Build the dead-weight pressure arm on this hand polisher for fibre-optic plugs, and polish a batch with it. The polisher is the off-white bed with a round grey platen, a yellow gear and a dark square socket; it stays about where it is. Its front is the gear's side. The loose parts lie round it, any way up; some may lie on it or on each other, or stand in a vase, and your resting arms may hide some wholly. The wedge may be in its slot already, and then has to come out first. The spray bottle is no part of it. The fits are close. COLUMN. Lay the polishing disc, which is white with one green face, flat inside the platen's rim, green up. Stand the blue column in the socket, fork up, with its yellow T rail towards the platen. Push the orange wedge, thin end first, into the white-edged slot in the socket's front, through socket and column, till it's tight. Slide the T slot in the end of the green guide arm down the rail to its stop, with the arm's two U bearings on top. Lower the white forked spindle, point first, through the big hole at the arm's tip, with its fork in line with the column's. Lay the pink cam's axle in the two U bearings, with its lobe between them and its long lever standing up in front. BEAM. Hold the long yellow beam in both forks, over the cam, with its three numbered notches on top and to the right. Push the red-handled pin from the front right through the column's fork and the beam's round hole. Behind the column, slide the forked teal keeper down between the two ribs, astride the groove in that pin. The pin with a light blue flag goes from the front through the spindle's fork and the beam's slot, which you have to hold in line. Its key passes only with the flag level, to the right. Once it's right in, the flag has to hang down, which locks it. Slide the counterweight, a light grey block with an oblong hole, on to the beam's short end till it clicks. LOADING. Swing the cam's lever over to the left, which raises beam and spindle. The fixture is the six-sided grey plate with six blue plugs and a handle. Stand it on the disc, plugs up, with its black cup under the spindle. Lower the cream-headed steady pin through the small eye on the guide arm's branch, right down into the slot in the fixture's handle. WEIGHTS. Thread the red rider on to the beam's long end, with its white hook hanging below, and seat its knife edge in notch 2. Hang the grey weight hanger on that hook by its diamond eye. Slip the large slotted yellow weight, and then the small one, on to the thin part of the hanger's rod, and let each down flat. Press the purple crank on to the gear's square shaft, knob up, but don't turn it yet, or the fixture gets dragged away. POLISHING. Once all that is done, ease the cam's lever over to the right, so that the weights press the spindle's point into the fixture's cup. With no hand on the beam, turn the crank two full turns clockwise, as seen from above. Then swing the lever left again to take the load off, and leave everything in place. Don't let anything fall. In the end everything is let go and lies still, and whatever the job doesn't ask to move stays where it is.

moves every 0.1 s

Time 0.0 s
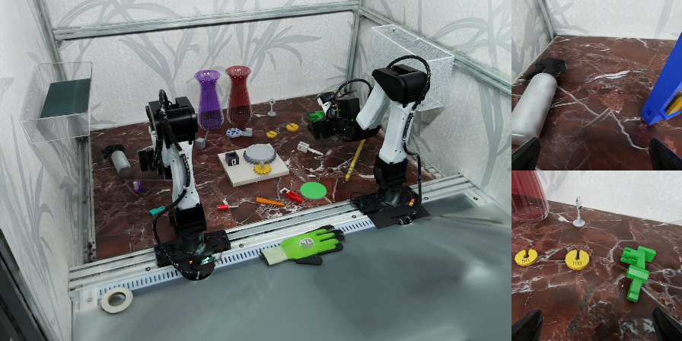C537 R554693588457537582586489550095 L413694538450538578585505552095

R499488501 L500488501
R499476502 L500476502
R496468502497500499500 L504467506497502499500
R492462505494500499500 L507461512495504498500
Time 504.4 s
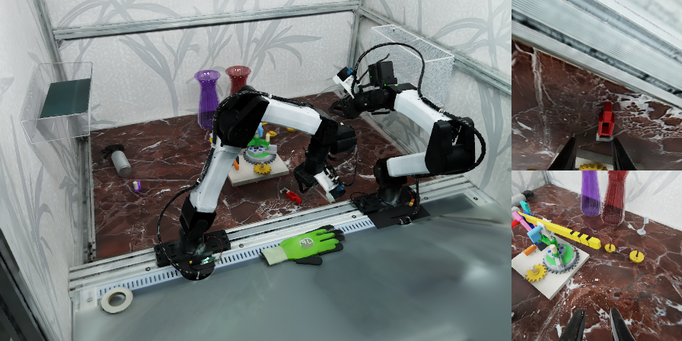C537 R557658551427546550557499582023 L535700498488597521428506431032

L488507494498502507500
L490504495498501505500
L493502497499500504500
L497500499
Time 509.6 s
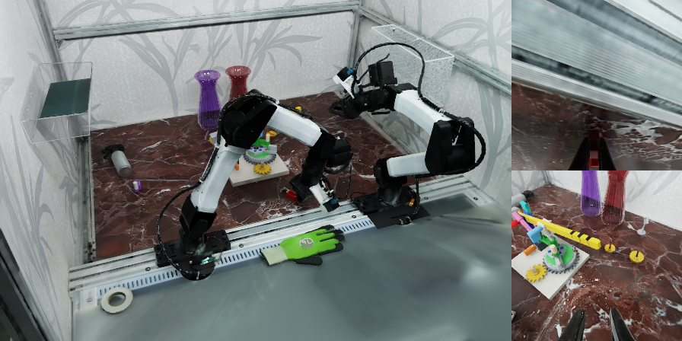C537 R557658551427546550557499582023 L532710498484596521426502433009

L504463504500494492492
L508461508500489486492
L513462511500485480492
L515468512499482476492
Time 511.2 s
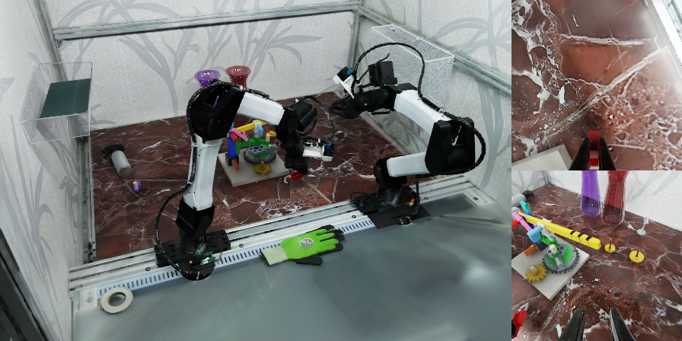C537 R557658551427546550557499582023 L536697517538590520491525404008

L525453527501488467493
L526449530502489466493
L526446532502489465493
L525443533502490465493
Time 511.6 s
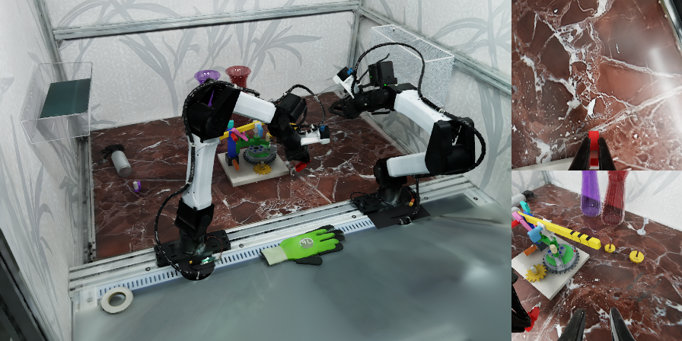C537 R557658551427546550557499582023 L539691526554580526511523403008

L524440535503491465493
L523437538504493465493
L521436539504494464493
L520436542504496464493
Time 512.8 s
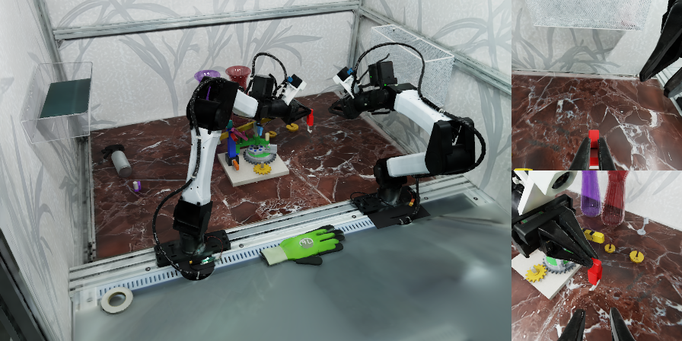C537 R557658551427546550557499582023 L542666560591524534535497407008

L490464521512500487493
L487468523512498490493
L485474524511496492493
L491476516509498492493
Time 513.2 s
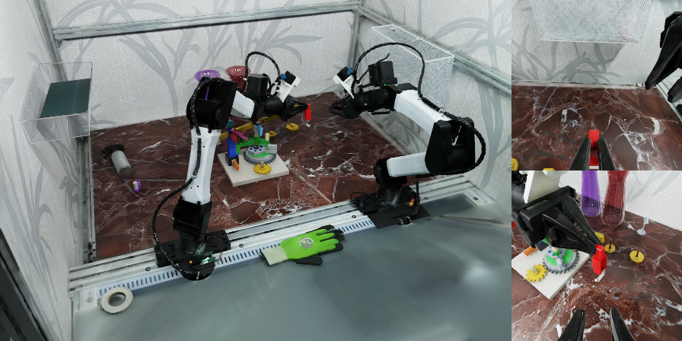C537 R557658551427546550557499582023 L539663563593516533534497406008

L491479516509498493493
L490480518509497494493
L490481518509496495493
L491481519509495496493
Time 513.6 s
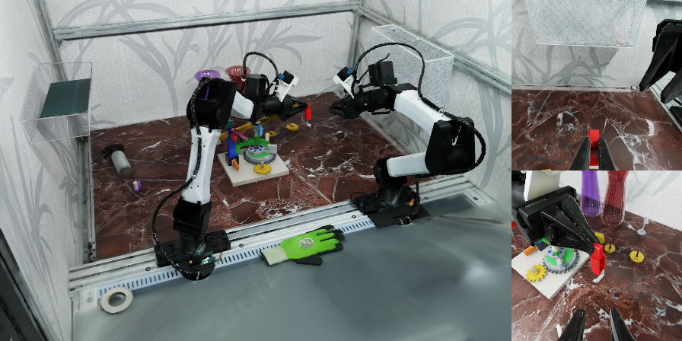C537 R557658551427546550557499582023 L539663563595513530531496405008

L491482519509494496493
L491482520509493497493
L491482520509493497493
L491482520510493497493
L491482520509493497493
L491482520509493497493
L491482520509493497493
L491483520509493497493
L491483520509492497493
L491482520510492497493
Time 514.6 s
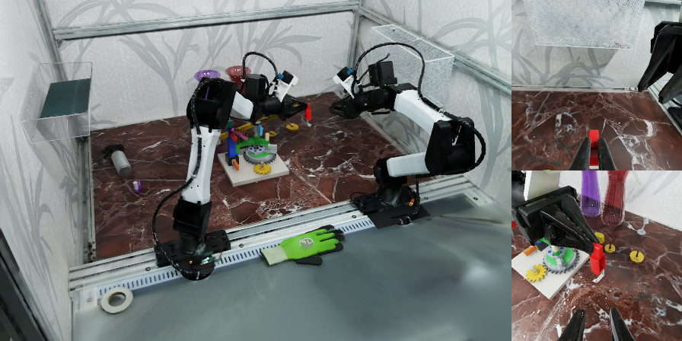C537 R557658551427546550557499582023 L539662562595512529530495405008

L491483520510492498493
L500500500500500500493
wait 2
L499499502
L499499502
L500495501502498500493
L502491500504497500493
L502488500506495500492
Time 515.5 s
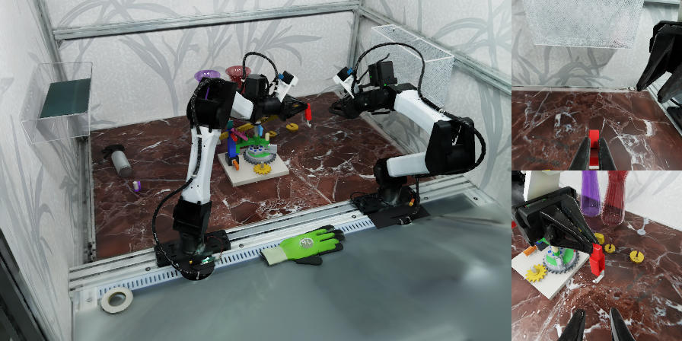C537 R557658551427546550557499582023 L539663562595513529530495405008

L501484500507494500492
L501478499509493500492
L500473499509494499492
L501473498509496499492
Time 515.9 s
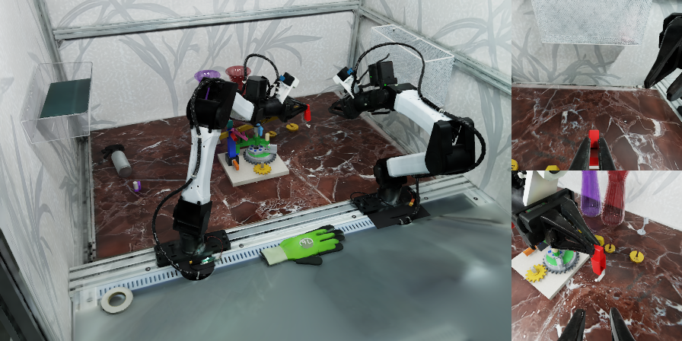C537 R557658551427546550557499582023 L539664563593514535535498407008

L502472496508498498493
L503472495508499498493
L503472495507500497492
L503472495507500497492
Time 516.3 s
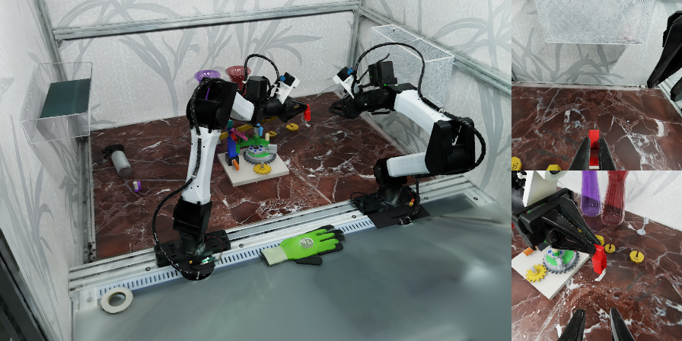C537 R557658551427546550557499582023 L539664563592514537537499407008

L503472495507501497493
L503473495507501497493
L502478496506501498493
L502486498504501498493
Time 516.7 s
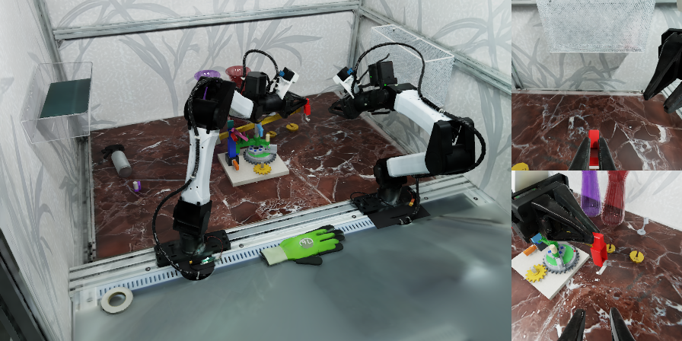C537 R557658551427546550557499582023 L538658563592511538538503408008

L503493499
L503498499
L502499500
hold
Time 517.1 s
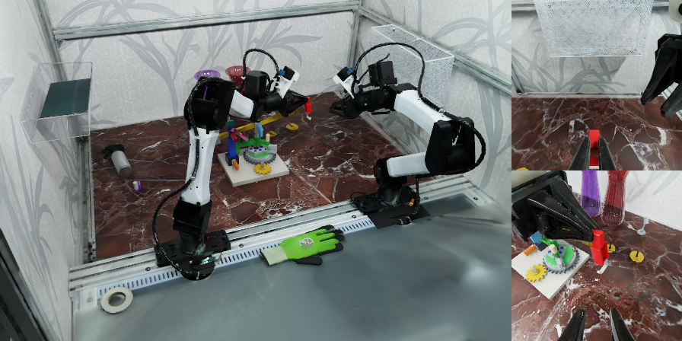C537 R557658551427546550557499582023 L539657563592510538538504408008

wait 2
L499501503
L497502506
L496503507
L497506507499502501493
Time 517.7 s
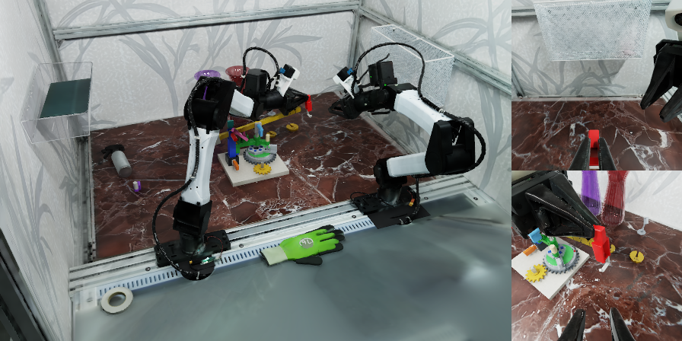C537 R557658551427546550557499582023 L539655563592508538537505407008

L495510508
L494513509497501502493
L495518509496501502493
L495520509495501503493
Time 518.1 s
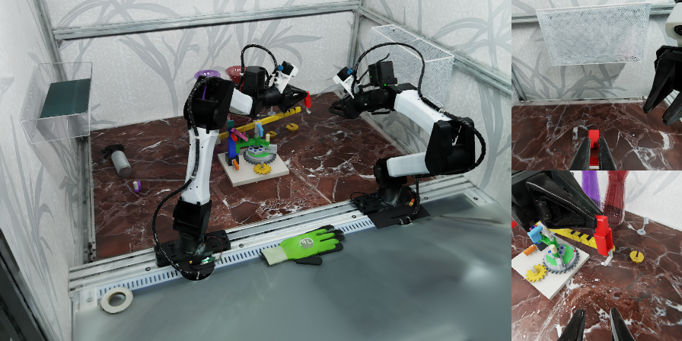C537 R557658551427546550557499582023 L538653565593507537536507407008

L495521510495501503493
L495520510495501503493
L495520509495501503493
L495520509495501503493
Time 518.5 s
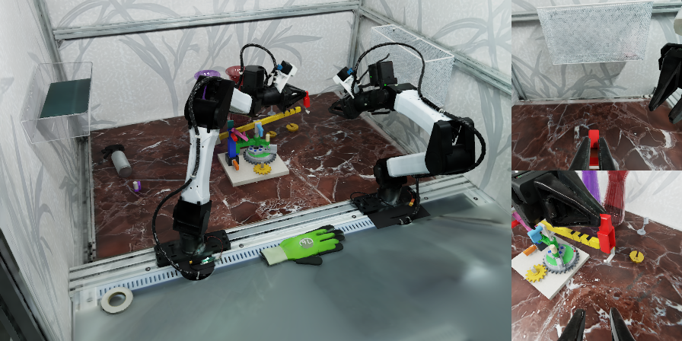C537 R557658551427546550557499582023 L538653566593508536536506407008

L495520507495501502493
L496519506496501502492
L497519505496500502493
L498517504496500502492
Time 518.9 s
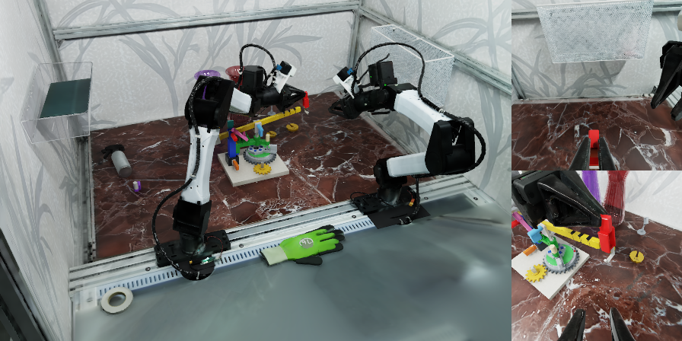C537 R557658551427546550557499582023 L537654567593508535535506407008

L498517504496500502493
L498517504496500502493
L498515504496500502493
L498510503497500502492
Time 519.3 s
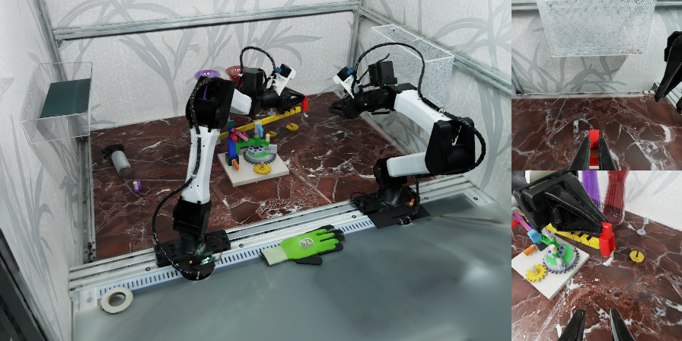C537 R557658551427546550557499582023 L537658568593511535535504406008

L498504501
hold
hold
hold
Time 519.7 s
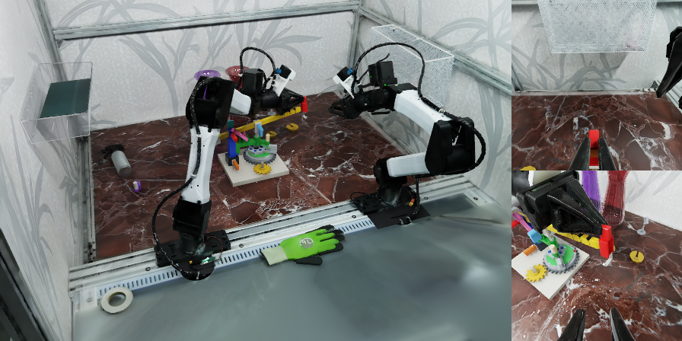C537 R557658551427546550557499582023 L536659568593512535535503406008

hold
hold
L500498500
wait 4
L499499500
L498501501
L497501501500499500492
L497501500
L497502499
L497502499
L496502498
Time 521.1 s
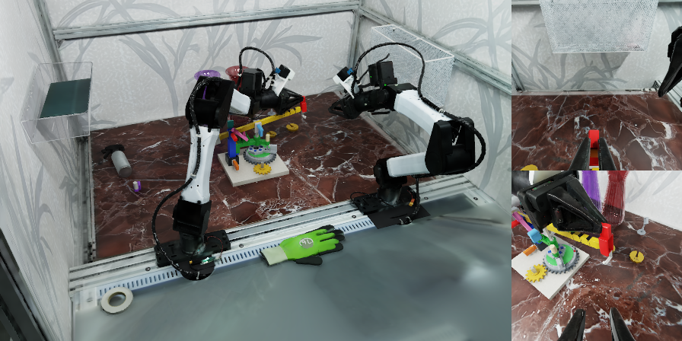C537 R557658551427546550557499582023 L536659569593512535535503406008

L496502497
L496503496
L496503496
L497503495
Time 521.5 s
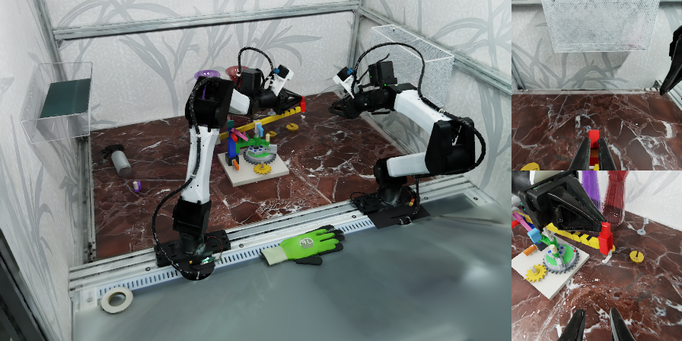C537 R557658551427546550557499582023 L535659569593512536536503407008

L498501495
L498501495
L499501495
L499501495
L499500496
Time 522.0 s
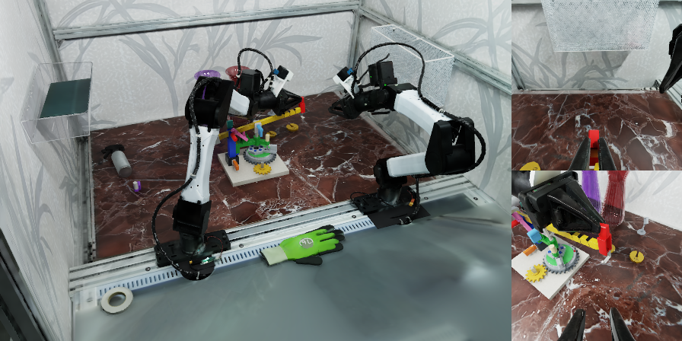C537 R557658551427546550557499582023 L535659569593511536536503407008

L499499496
L499500497
L499500498
hold
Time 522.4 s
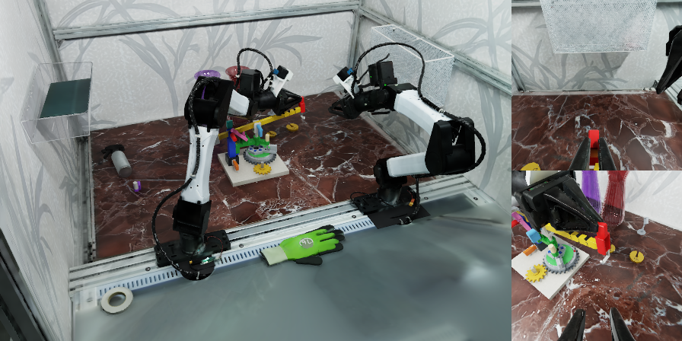C537 R557658551427546550557499582023 L534659568593511536535504407008

L500502500
L500502500
L500502500
L500502500
hold
L500502500
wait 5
L501501498
L503500495500501500492
L505500493
L505500493501502499493
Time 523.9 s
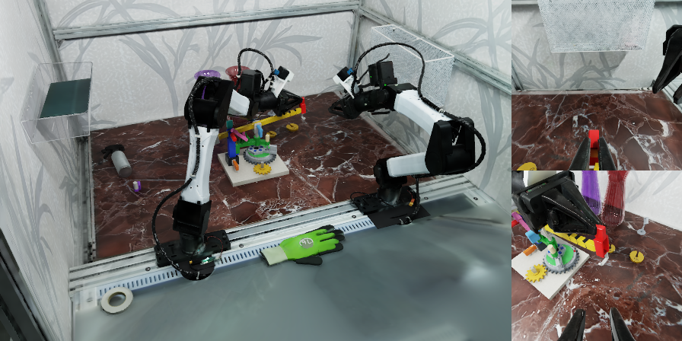C537 R557658551427546550557499582023 L535659566593512535535503406008

L504499496
L503499498
L502499498
L500499498
L499499499
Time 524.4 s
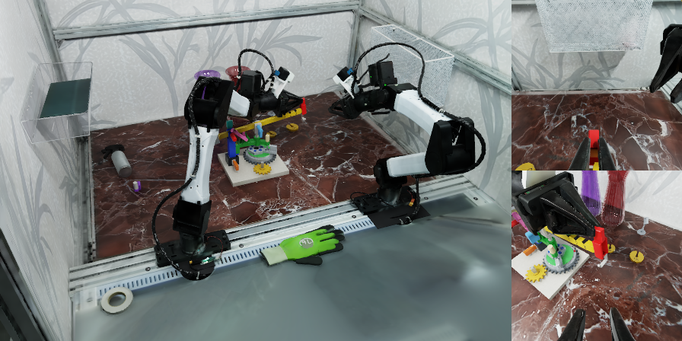C537 R557658551427546550557499582023 L535659566593511534534504406008

L498499499
L498499500
L498499500
L498499500
L498499501
L498499501
L498499501
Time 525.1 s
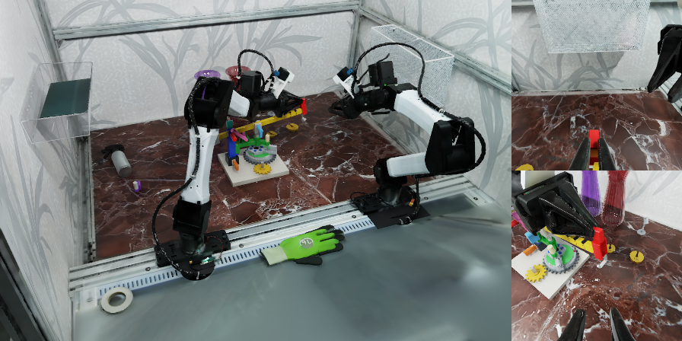C537 R557658551427546550557499582023 L535659565594511533533504406008

L498499501
L498499501
L498499501
L498500501
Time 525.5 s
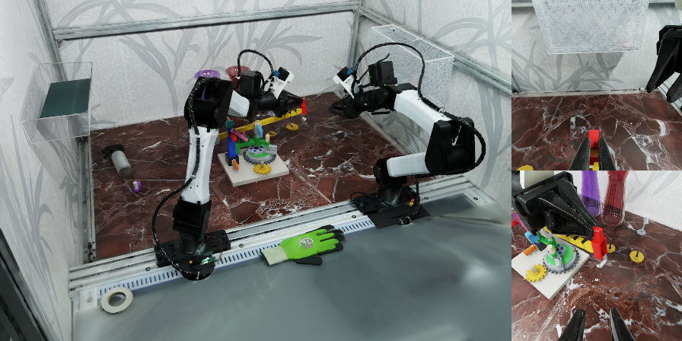C537 R557658551427546550557499582023 L535659565594510533533504406008

L499500502
L499500502
hold
L501500499
L502500496499501500493
L504500494500502500493
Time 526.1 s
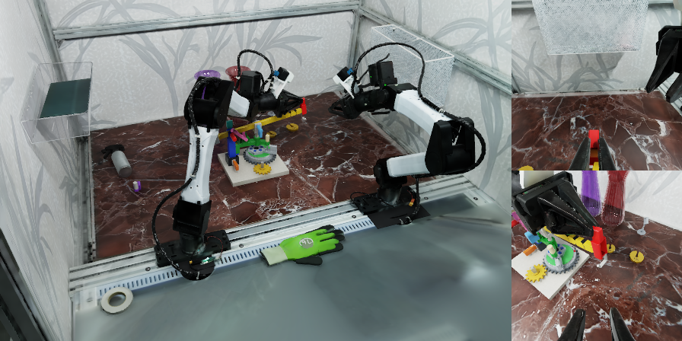C537 R557658551427546550557499582023 L535659565594510533533505406008

L505500493499503500492
L505500493
L505500493
L503500494
L502500494
L501500494
L500500494
L500500494
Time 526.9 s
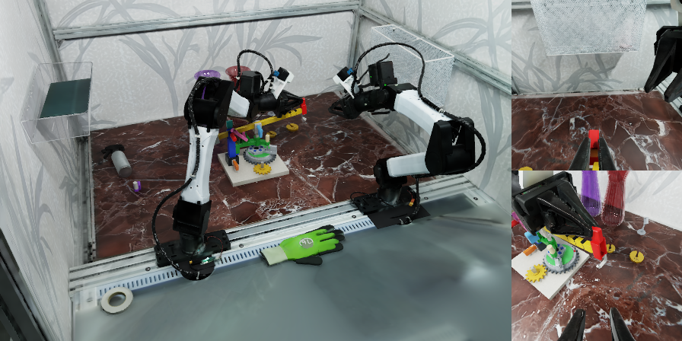C537 R557658551427546550557499582023 L535659565594510532532505405008

L500500494
L500501494
L500501495
L500501495
L500501495
L500501496
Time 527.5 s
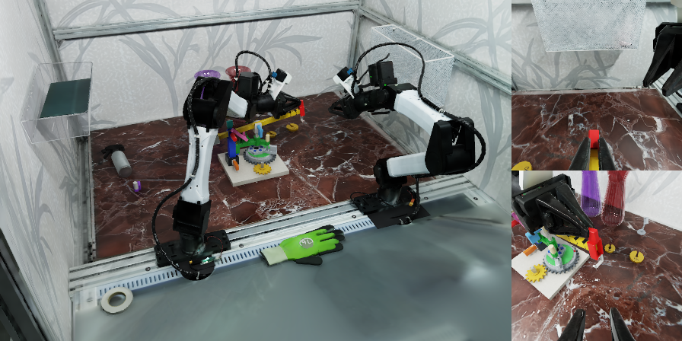C537 R557658551427546550557499582023 L533660564594511532532502405008

L506495497
L508494496
L507494498
L506494498
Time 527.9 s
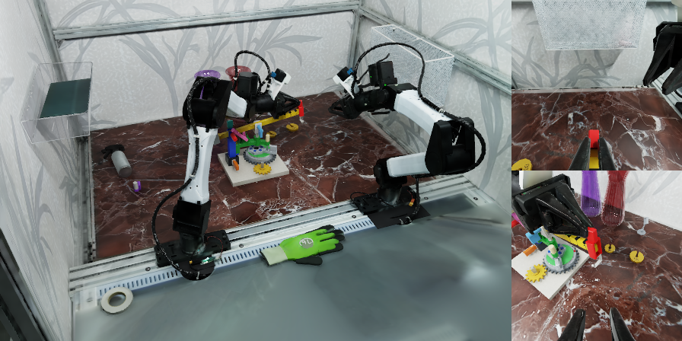C537 R557658551427546550557499582023 L533660564594511531531502405008

L505494499
L504495499
L503495500
L502496501
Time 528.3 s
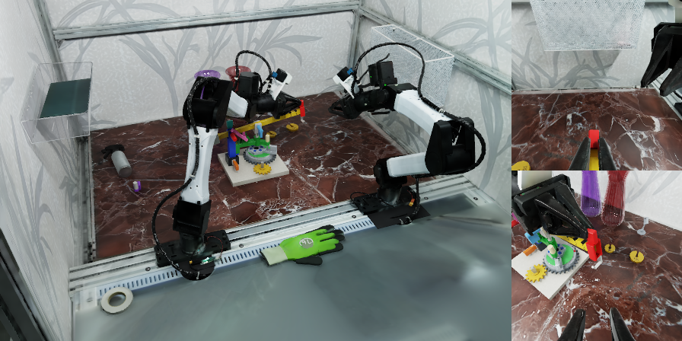C537 R557658551427546550557499582023 L534660564594511531531502405008

L502496501
L501496501
L501496501
L500497501
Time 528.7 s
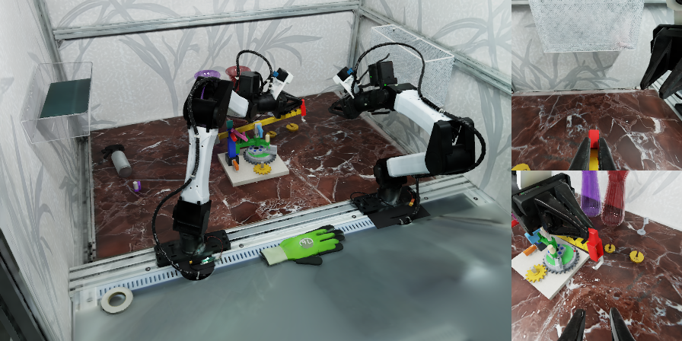C537 R557658551427546550557499582023 L535659564594511531531503405008

L499498501
L499499501
L498499501
hold
L496501502
L493502502499500501492
L493503502
L493503500
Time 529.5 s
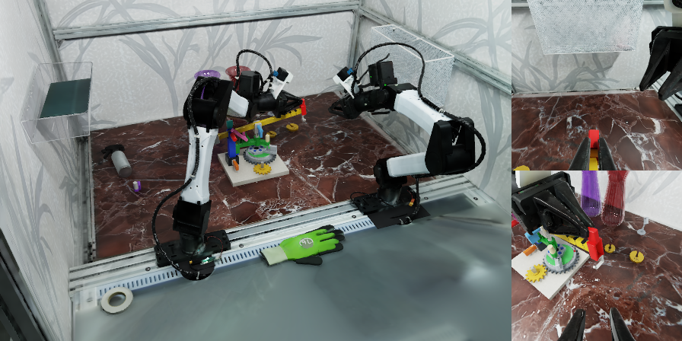C537 R557658551427546550557499582023 L535659564595510531530504405008

L492503500499500502492
L493504500
L494504500
L495505500
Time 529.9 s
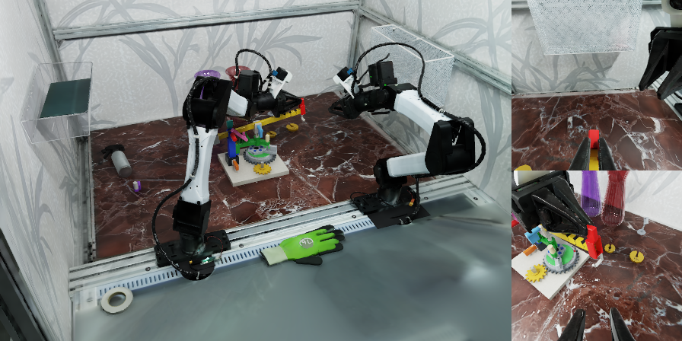C537 R557658551427546550557499582023 L534658564595510530530504405008

L495505500
L495505500
L495505501
L497504500
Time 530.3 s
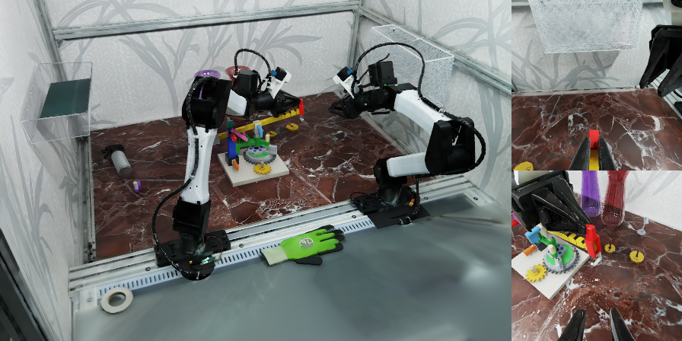C537 R557658551427546550557499582023 L533659564595512530530504405008

L499504500
L500503500
L500502500
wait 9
L497502499
L494501499500500499492
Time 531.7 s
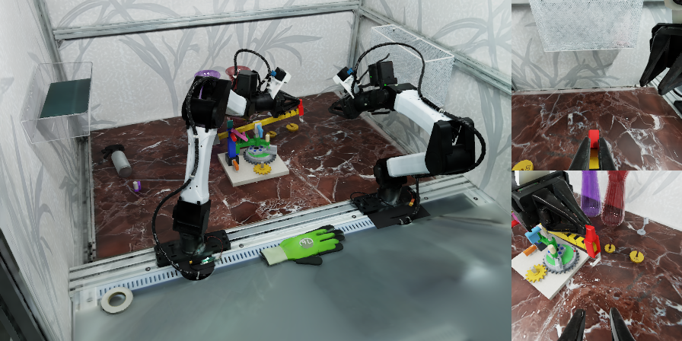C537 R557658551427546550557499582023 L532660564594512530530503405008

L491502498
L490500497
L490498496
L491498495501501498492
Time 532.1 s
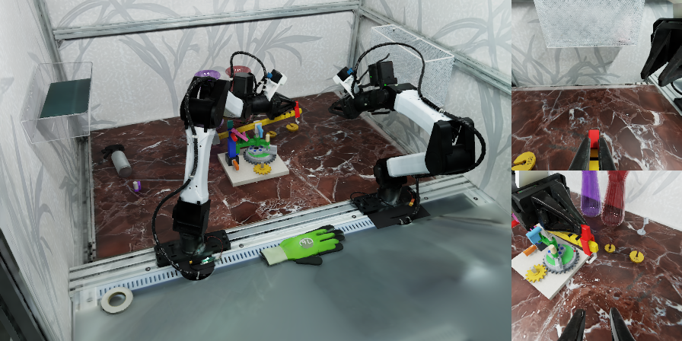C537 R557658551427546550557499582023 L529661563594512531531502405008

L491497495502501498492
L491497495502501497492
L493496496
L493497496
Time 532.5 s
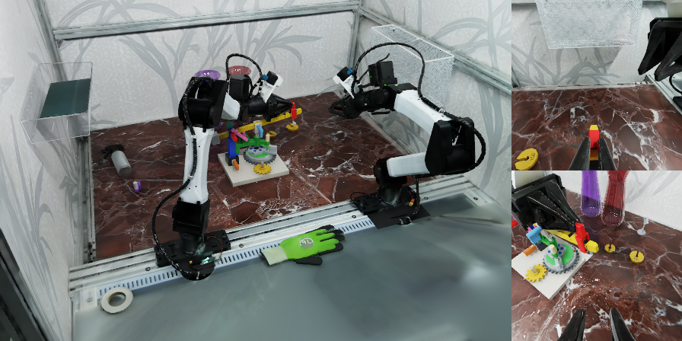C537 R557658551427546550557499582023 L527662563594511531531503405008

L494497496
L495497495
L494497495
L494497496
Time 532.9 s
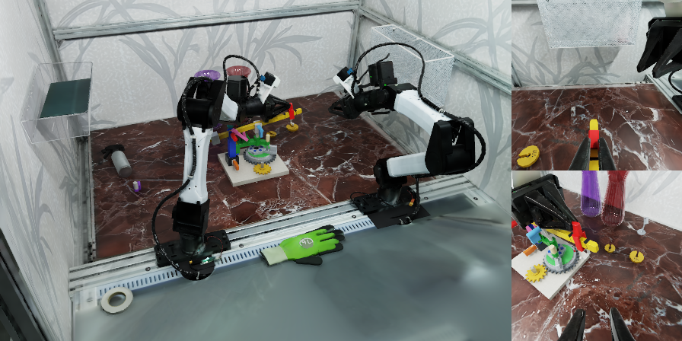C537 R557658551427546550557499582023 L524662562594510532531503405008

L496497496
L498496497
L500496497
L500495498
L500495498
L500495498
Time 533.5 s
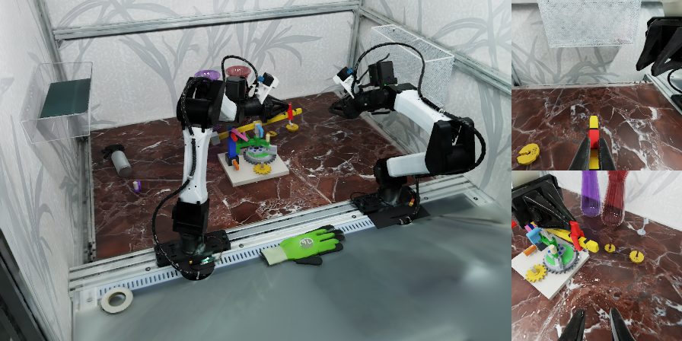C537 R557658551427546550557499582023 L524662562594510531531503405008

L500495498
L500496498
L500498499
hold
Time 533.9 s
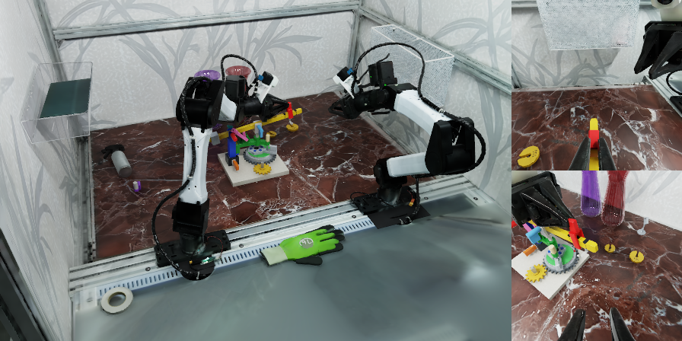C537 R557658551427546550557499582023 L524661561595509531531504405008

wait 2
L502501501499500501492
L503501501498500503492
L504502502498500505492
L504501502497500506492
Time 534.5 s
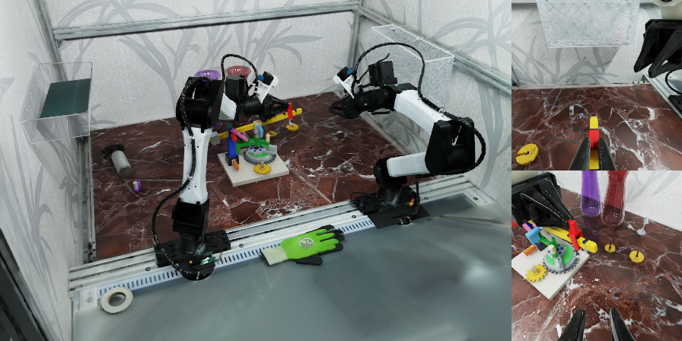C537 R557658551427546550557499582023 L524661561595511530530502405008

L504500503498499506492
L503501503498498507492
L504501504498498507493
L505501504497498508492
